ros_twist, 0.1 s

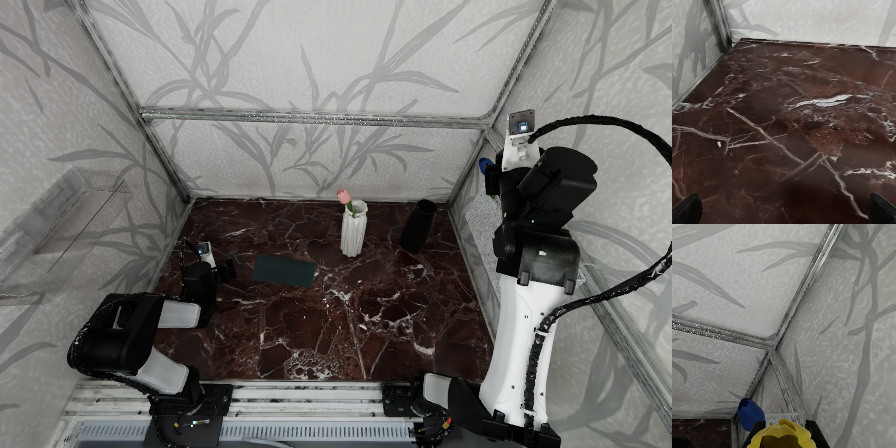R 344 -398 568, 95 -32 0, -29 -85 44, 22. L 384 336 77, 90 25 -37, 25 -97 -5, 93. Camera -86 -54 865, 63 -2 -78, 0 -100 3

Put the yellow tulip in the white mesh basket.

right_twist: {linear: {x: 0.041, y: -0.071, z: -0.115}, angular: {x: 0.25, y: 0.10, z: -0.18}}
right_gripper: {position: 0.017}
left_twist: {linear: {x: 0.000, y: 0.000, z: 0.000}, angular: {x: 0.00, y: 0.00, z: 0.00}}
left_gripper: {position: 0.093}
